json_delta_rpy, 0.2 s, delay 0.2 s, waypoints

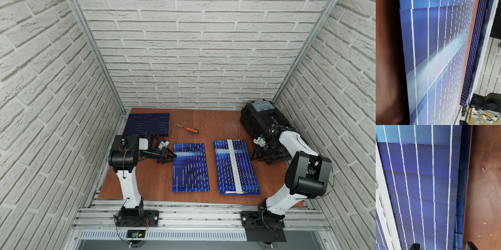R 279 -323 98, -2 31 -95, 0 -95 -32, 40. L 320 153 27, -1 -90 -43, 7 -43 90, 41. Camera -122 63 878, 64 0 -77, 1 -100 0

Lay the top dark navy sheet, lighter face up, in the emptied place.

{"right": {"position": {"x": -0.4, "y": 0.4, "z": 0.2}, "rotation": {"roll": 0.0, "pitch": -0.2, "yaw": 0.0}, "grip": 0.43}, "left": {"position": {"x": 4.9, "y": 15.0, "z": 20.0}, "rotation": {"roll": 11.4, "pitch": -2.5, "yaw": -1.0}}}
